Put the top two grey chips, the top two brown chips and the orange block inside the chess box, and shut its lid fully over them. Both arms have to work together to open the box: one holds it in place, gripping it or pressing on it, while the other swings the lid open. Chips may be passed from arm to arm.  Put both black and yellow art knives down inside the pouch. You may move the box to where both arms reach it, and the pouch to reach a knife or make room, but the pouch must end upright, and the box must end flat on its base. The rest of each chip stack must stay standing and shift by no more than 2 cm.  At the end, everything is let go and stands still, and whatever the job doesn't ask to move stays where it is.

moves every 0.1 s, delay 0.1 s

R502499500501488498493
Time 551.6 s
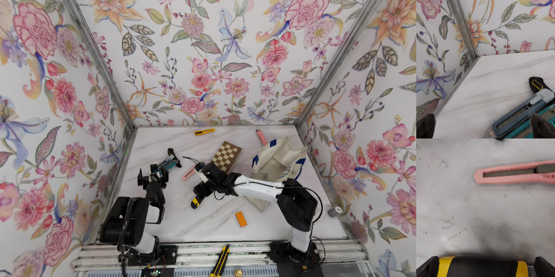C551 R493707344447579529569521569096 L430689360466515593592528529096

R505498501501477496493
R506497500502467494489
R507494502502462494492
R506496497502458494488
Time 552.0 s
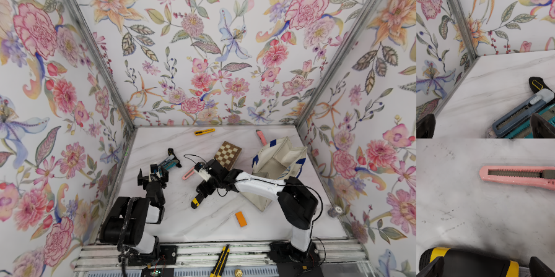C551 R495706346445581521556517581084 L430689360466515593592528529096

R507500491501455494492
R509502488501454495489
R511502487501453496492
R513501487500454498489
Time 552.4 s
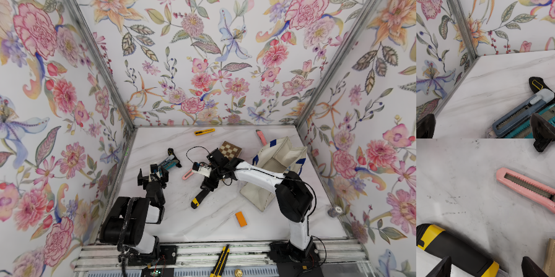C551 R496704348445583501517510598067 L430689360466515593592528529096

R514500486500454499493
R515500484500454501494
R516500483499454501500
R517500482499454502500
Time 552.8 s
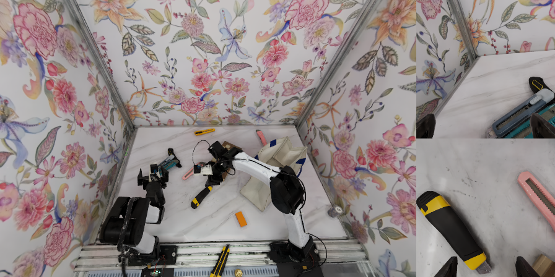C551 R499704349448584486481505598059 L430689360466515593592528529096

R518500482498454503500
R516500480496466502500
R514500479494479501500
R511499479492489500500
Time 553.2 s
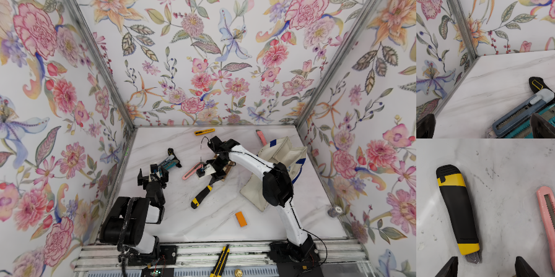C551 R501704349455585472444499583058 L430689360466515593592528529096

R506498483492494500500
R504498486493496500500
R503498488493498500500
R502499491494499500500
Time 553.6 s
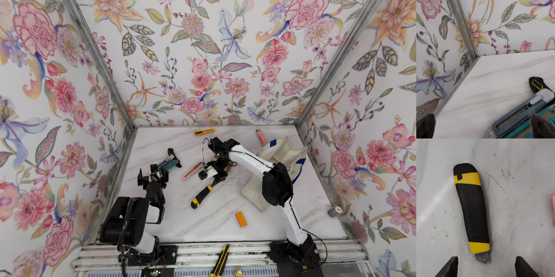C551 R503704347457584468440500580058 L430689360466515593592528529096

R502500494495500500500
R501501497497500500500
hold
hold
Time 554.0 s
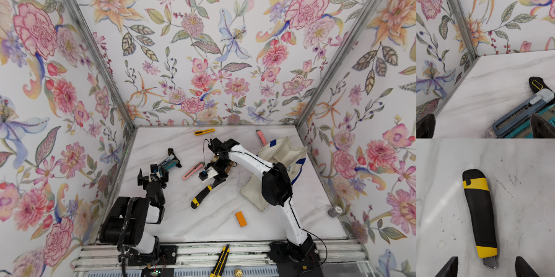C551 R503704344457582463440504580058 L430689360466515593592528529096

hold
R500500502
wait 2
R499512499500501500500
R499522497500502500500
R499524496
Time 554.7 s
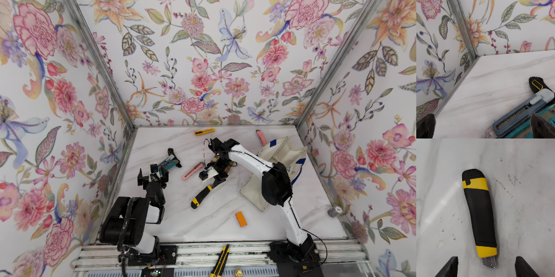C551 R503706344457582463440504580058 L430689360466515593592528529096

R497523496
R492517498503502501500
R492517497
R493516496
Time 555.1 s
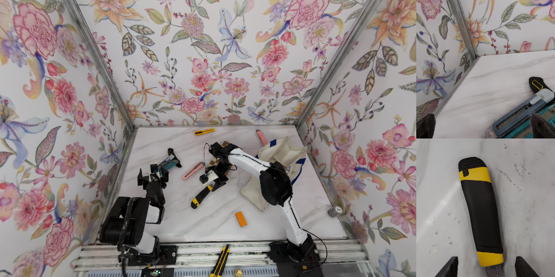C551 R504712344457582463441505581058 L430689360466515593592528529096

R492511497
R493509496
R494510495
R496513494
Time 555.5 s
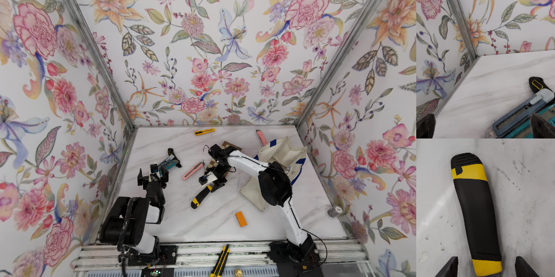C551 R502715344455582465442503581058 L430689360466515593592528529096

R496514493
R496514493
R497512494
R497509494
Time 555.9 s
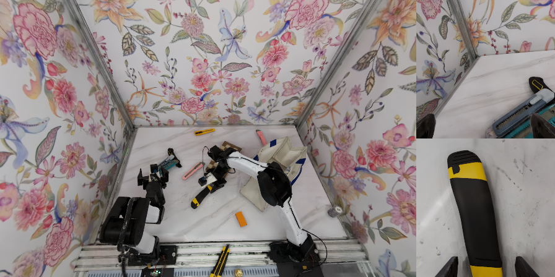C551 R501717344455582465442503581058 L430689360466515593592528529096

R498508495
R499507494
R499507494
R499507494
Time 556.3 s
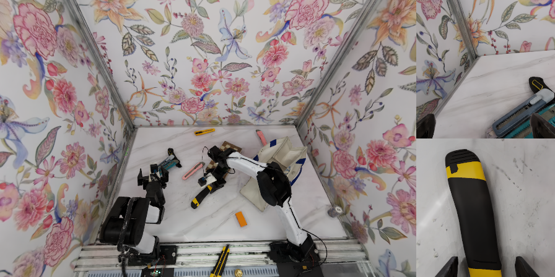C551 R501717344455582465442502582058 L430689360466515593592528529096

R499505495
R499503497
R501502500
R502502501
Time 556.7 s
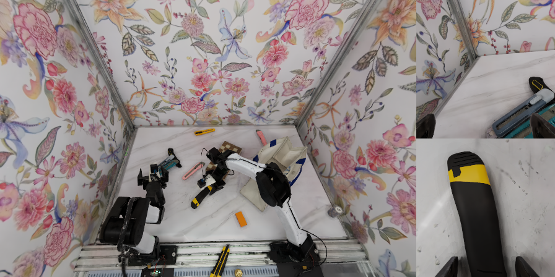C551 R501719342456582465442504581058 L430689360466515593592528529096

R502501501
hold
hold
hold
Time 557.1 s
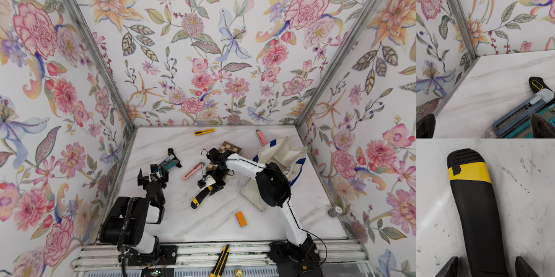C551 R501719342456583465442504581058 L430689360466515593592528529096

hold
hold
R500499501500500500460
R500499501500500500460
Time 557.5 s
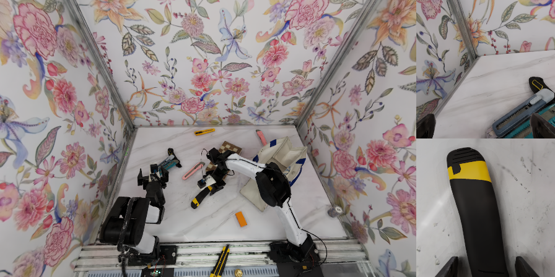C551 R501719342456583465442504581040 L430689360466515593592528529096

R500499501500500500476
R500499501500500500481
R500499500500500500481
R500499500500500500480
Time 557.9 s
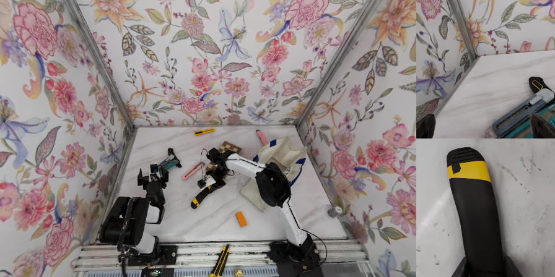C551 R501719342456583465442504581036 L430689360466515593592528529096

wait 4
R500482500
R500464500
R504450504499507499490
R508442506498515498490
R516437508497526496490
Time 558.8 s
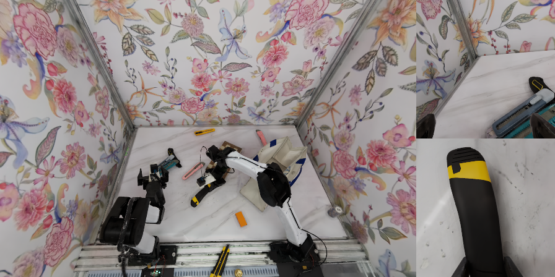C551 R502713342458584465445508583036 L430689360466515593592528529096

R521431514498535495490
R524428518499540495490
R526434516498542494490
R527441514497543494490
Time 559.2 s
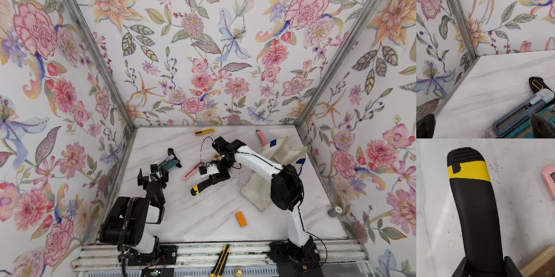C551 R507697347455586477472511596036 L430689360466515593592528529096

R527446514497544494490
R528445515499545496490
R528442516501546497490
R528438518503546499490
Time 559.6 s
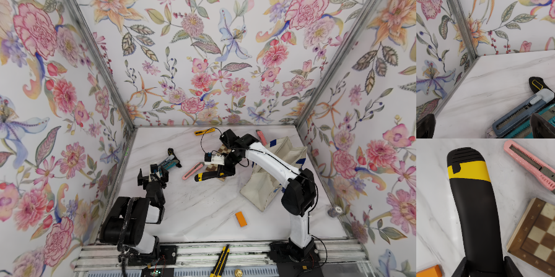C551 R515685350458590491515517598036 L430689360466515593592528529096

R528436519505546500490
R530438518507546501490
R533441517507546501490
R537445515508546502490
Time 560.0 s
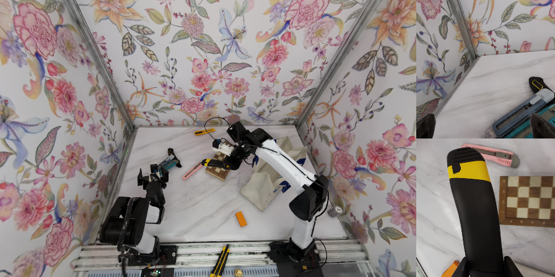C551 R525671355464593511559514580036 L430689360466515593592528529096

R539446515509547502490
R544451513509547503490
R547453513510547503490
R551458511511547503490
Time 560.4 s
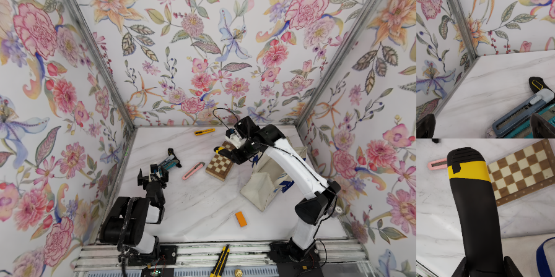C551 R536662357475593526587510548036 L430689360466515593592528529096

R553461510511547503490
R555465509512546504490
R556468509513546503490
R558473508513546503490
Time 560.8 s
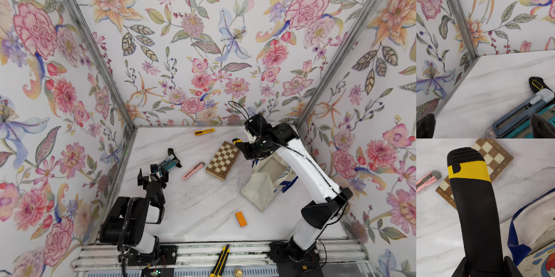C551 R549657359488593536599508512036 L430689360466515593592528529096

R558478506512546502490
R559482506511546502490
R559484506511547501490
R559486505511546501490
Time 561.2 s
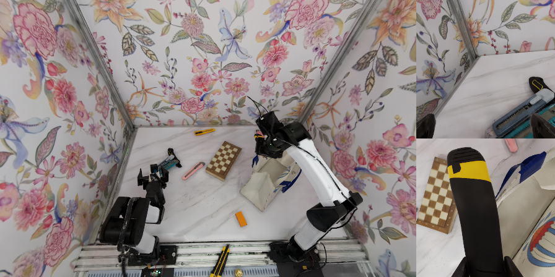C551 R565654360505591540595508470036 L430689360466515593592528529096

R559488504511546501490
R543488503510534500490
R527488502509521499490
R513487503508510498490
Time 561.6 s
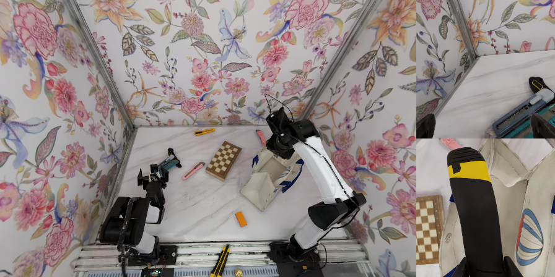C551 R580654361519591537576510436036 L430689360466515593592528529096

R508487504508506498490
R507487505508504498490
R507487506508503498490
R505488506508502498490
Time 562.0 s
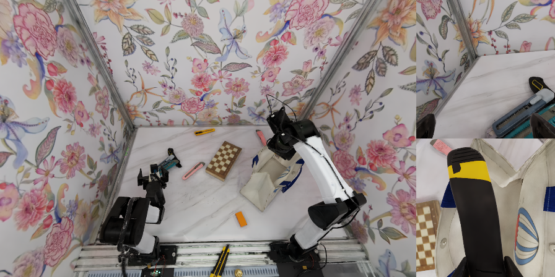C551 R581654360522590537572510432036 L430689360466515593592528529096

R504488505507501499490
R502490503506501500490
R501492500504500500490
R500496500
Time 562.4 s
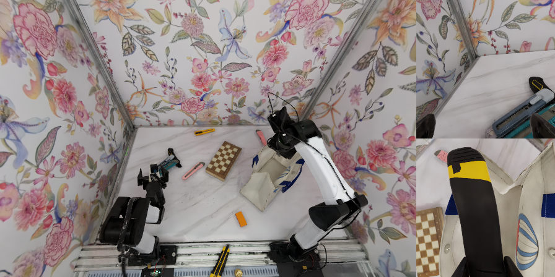C551 R583652362524588541571513431036 L430689360466515593592528529096

hold
R499502500
R499503500
R499503500
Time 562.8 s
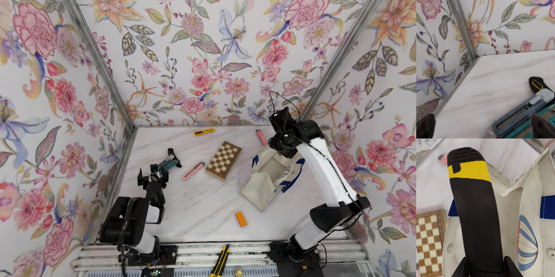C551 R583651362524587543571515431036 L430689360466515593592528529096

R499503500
R499503500
R499503500
R499503500
R499503500
R499503500
R499503500
R499502500
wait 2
R499516497495500502490
R499530495492501503490
R498541492489501504490
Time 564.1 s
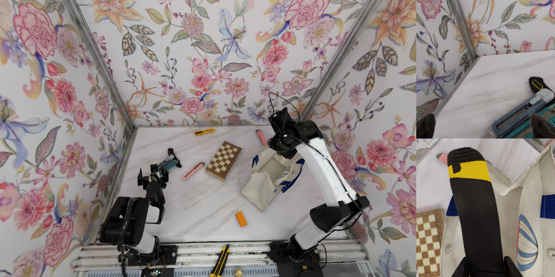C551 R583653361524588541571512431036 L430689360466515593592528529096

R497540492489502506490
R497540491489503508490
R496546488485503510490
R495551486482503511483
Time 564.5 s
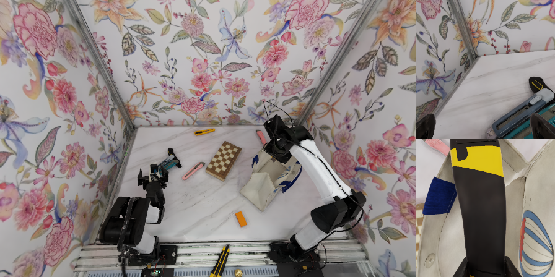C551 R582665361522592534571509430033 L430689360466515593592528529096

R493550488483502511483
R491545495487502512483
R490543498489501512490
R492540499491501511490
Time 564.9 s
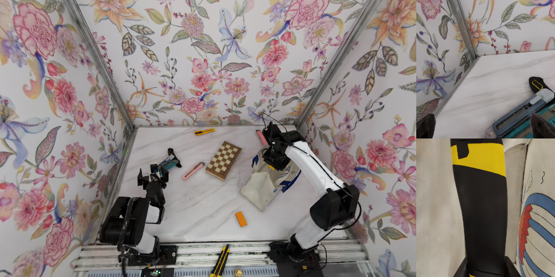C551 R581681357514598517570502428033 L430689360466515593592528529096

R493537499492501511490
R494526499494500508490
R496523501495500508490
R497521502496500508490
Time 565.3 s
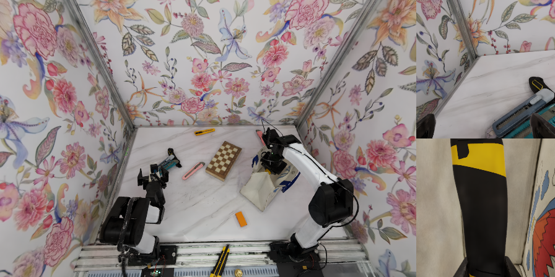C551 R579691357506599510569503428033 L430689360466515593592528529096

R498523500495501508490
R499518499495501506490
R497516498496500506490
R497513498497500506490
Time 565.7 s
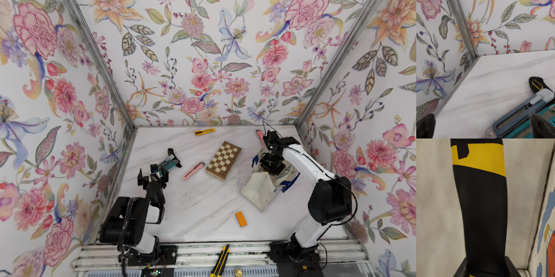C551 R579696358500600508568506427033 L430689360466515593592528529096

R498514497497501507490
R499513497497501507490
R498512497496501507490
R497511497497501506490
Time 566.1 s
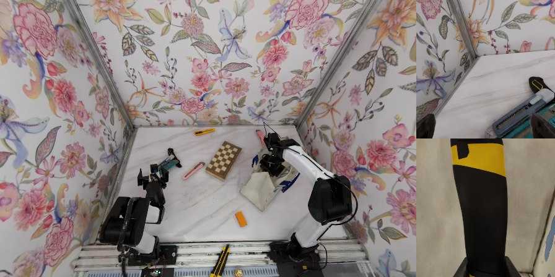C551 R579700358496600508568509427033 L430689360466515593592528529096

R497510497497500506490
R498509496496500504490
R500506497497501503490
R500505497496501502490
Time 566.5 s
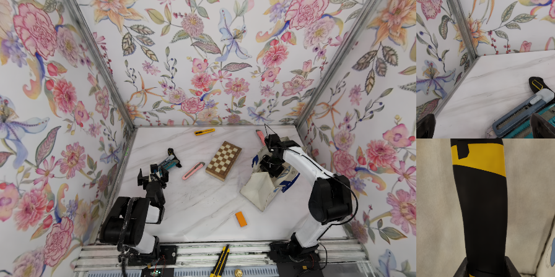C551 R578701358493599508568511427033 L430689360466515593592528529096

R500505496496501502490
R500504496496501502490
R500504496496501502490
R501503497497501502490
R500502498
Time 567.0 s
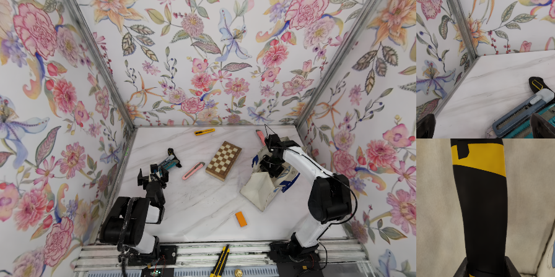C551 R578702358491599506567510426033 L430689360466515593592528529096

R500500498
R500500497
R501500498
R501500498
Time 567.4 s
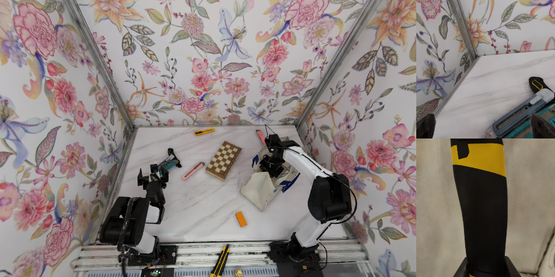C551 R578702358490599506567511426033 L430689360466515593592528529096

R501500498
R501500498
R501500498
R501500498
R501500498
R501500498
R501500498
R501500498
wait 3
R501500499500499499514
R500500499500499499513
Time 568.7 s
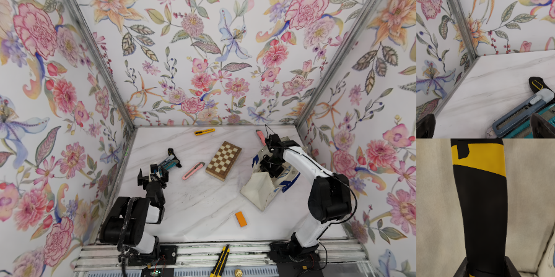C551 R578702358490599506567511426034 L430689360466515593592528529096

R500500499500500499511
hold
R500500502
R500500502
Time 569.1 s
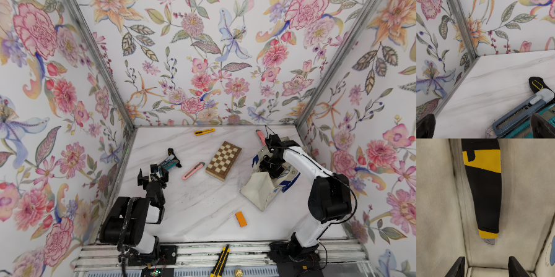C551 R578702357491599504567509426045 L430689360466515593592528529096

R500500502
R499500502
R499500502
hold
R500486501502499495500
R502472501503499489500
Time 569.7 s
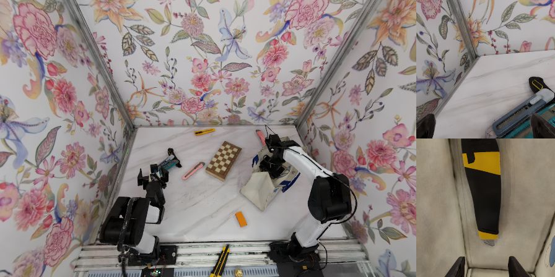C551 R578702357492600505567509426045 L430689360466515593592528529096

R504454502506499486500
R504441503509499484500
R508433502512501484500
R512427500515502484500
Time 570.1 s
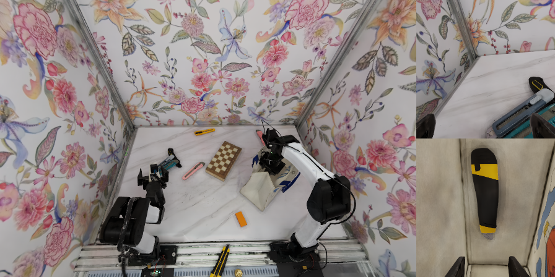C551 R578691358504599510569504428045 L430689360466515593592528529096

R514424501518501485500
R516425501519501486500
R515431501521499486500
R513437501522498486500
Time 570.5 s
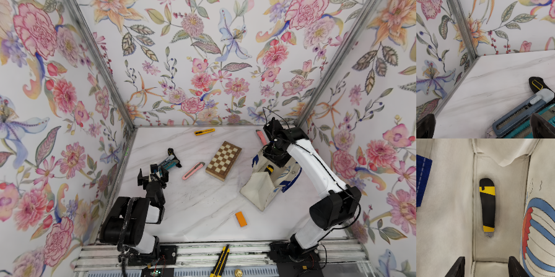C551 R581670360516595526570508429045 L430689360466515593592528529096

R501450490517486488500
R490459482512475489500
R480469474507466491500
R476478470504461491500
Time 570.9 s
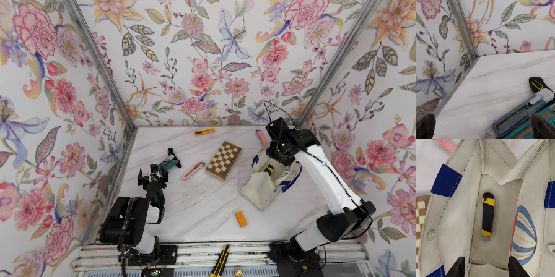C551 R579656354520588543583508445045 L430689360466515593592528529096

R473485470503459493500
R470489471503458494500
R467491472504457497500
R464491473504457499500
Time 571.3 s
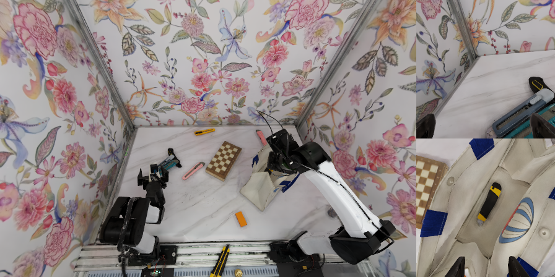C551 R572654342509587548598500482045 L430689360466515593592528529096

R463493473504456500500
R462493473504456501500
R462496472504456502500
R461496472504456502500
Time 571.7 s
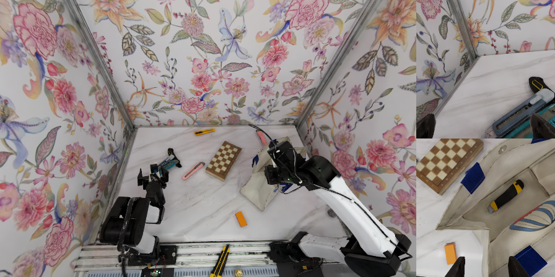C551 R564654332491588547597498523045 L430689360466515593592528529096

R461499471504455503505
R460501471504455504505
R461505470503455505500
R460507470503454506500
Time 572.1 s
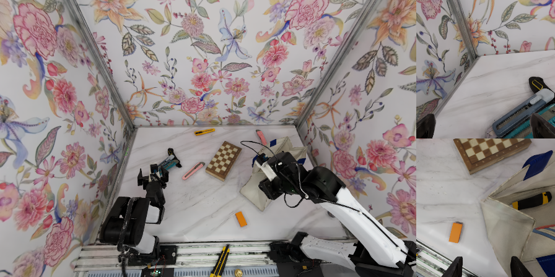C551 R557657323476588540583497556050 L430689360466515593592528529096

R460511470502454507500
R460514470501454508500
R461517469500454509500
R461518468500454511500
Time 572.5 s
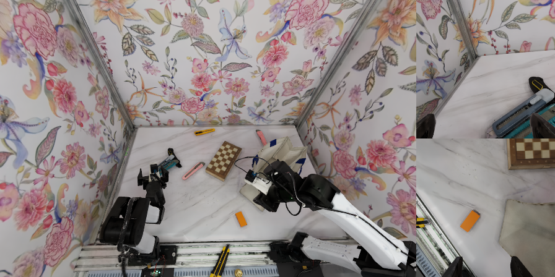C551 R549665313463590524554500584050 L430689360466515593592528529096

R462519468500453512500
R462519467499453513500
R463520467499453514500
R463523467498453514500
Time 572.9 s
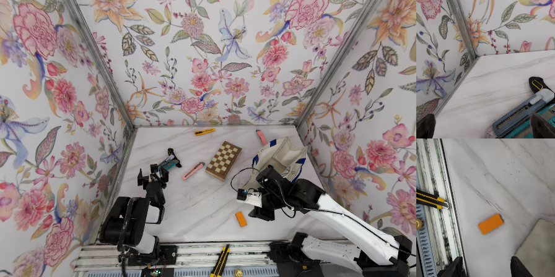C551 R542676302455589499510506599050 L430689360466515593592528529096

R464526467497453514500
R465525466497453515500
R466525466497453516500
R467525465497454517500
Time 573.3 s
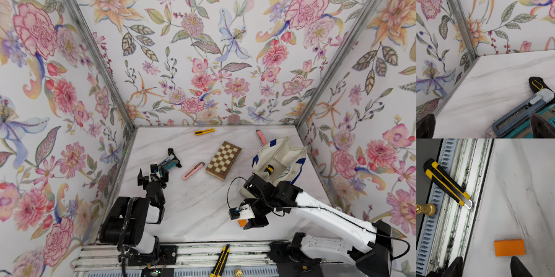C551 R536687294457587477473512595050 L430689360466515593592528529096

R468526464496455518500
R469527464495455518500
R471528464494456519500
R472528464494456519500
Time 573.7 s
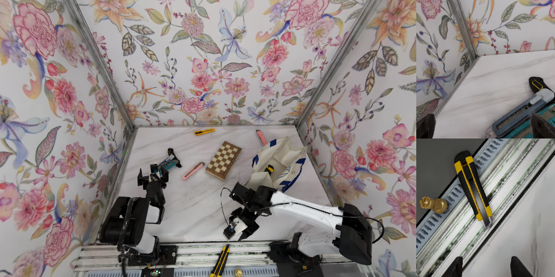C551 R528701283468582453430513571050 L430689360466515593592528529096

R478515473495469517500
R484502482496481515500
R487490492497491513500
R489488493496495510500
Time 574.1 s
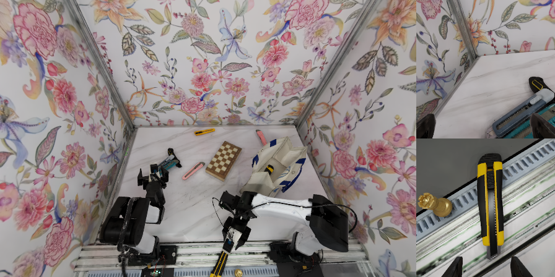C551 R525708278475579445415509552050 L430689360466515593592528529096

R491489493496497508500
R491489494496498507500
R492490495496498506500
R494492496497499504500
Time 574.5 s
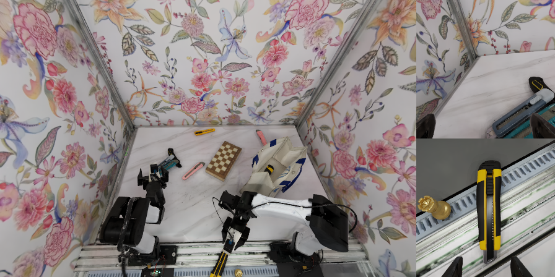C551 R524706277473577443413506549050 L430689360466515593592528529096

R496494497499499503500
R498497499
hold
hold
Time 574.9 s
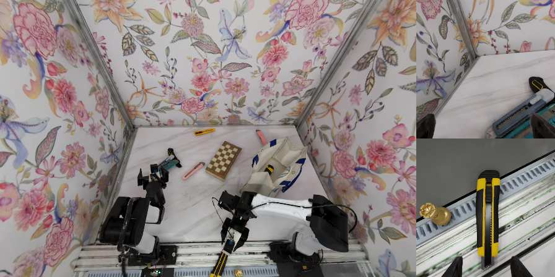C551 R523705276471575441412504548050 L430689360466515593592528529096

hold
R498510497
R496519493
R496523491
R499527491
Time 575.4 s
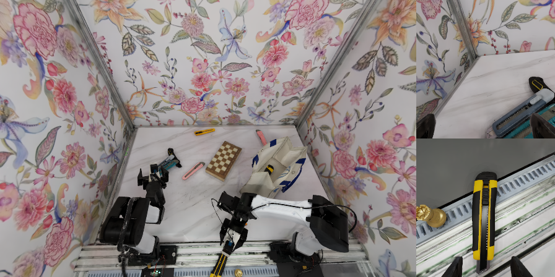C551 R521707274470575441411501547050 L430689360466515593592528529096

R498527493499502497500
R500527494499502496500
R501526494498502495500
R502523495499502496500
